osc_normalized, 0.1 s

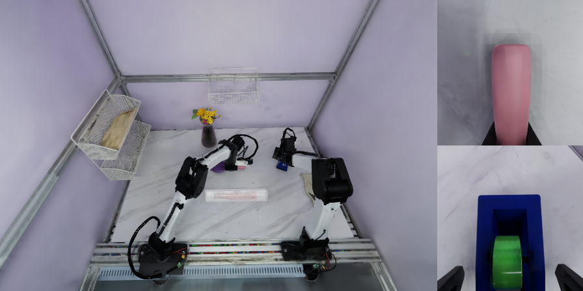R 475 -331 48, 61 -30 -73, -43 -90 1, 93. L 426 -15 18, 22 -12 -97, -97 4 -22, 22. Camera -146 61 888, 65 0 -76, -2 -100 -1

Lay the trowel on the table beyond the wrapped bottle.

[0.001, -0.002, -0.002, 0.000, 0.000, 0.000, -1.00, -0.004, 0.002, -0.013, 0.005, 0.004, 0.001, 1.00]
